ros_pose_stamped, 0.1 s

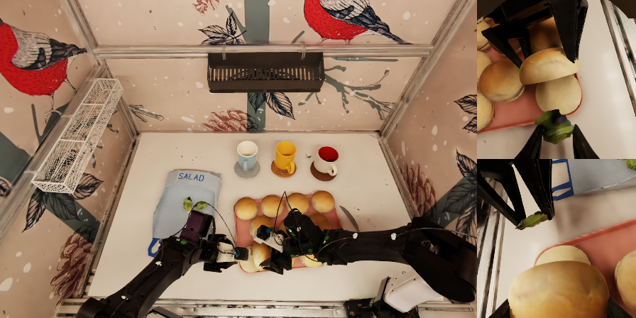R 182 18 62, 8 77 -64, 94 -26 -20, 69. L 183 107 83, 4 -66 -75, -95 21 -24, 31. Camera -74 108 897, 61 -5 -79, -10 -99 -1
right_pose: {position: {x: 0.1822, y: 0.0180, z: 0.0624}, orientation: {x: -0.745, y: -0.514, z: -0.277, w: 0.323}}
right_gripper: {position: 0.0695}
left_pose: {position: {x: 0.1825, y: 0.1066, z: 0.0833}, orientation: {x: 0.555, y: -0.754, z: 0.296, w: 0.189}}
left_gripper: {position: 0.0312}

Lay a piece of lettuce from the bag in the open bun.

right_pose: {position: {x: 0.1823, y: 0.0182, z: 0.0623}, orientation: {x: -0.744, y: -0.514, z: -0.277, w: 0.323}}
right_gripper: {position: 0.0679}
left_pose: {position: {x: 0.1832, y: 0.1043, z: 0.0862}, orientation: {x: 0.553, y: -0.752, z: 0.305, w: 0.190}}
left_gripper: {position: 0.0298}
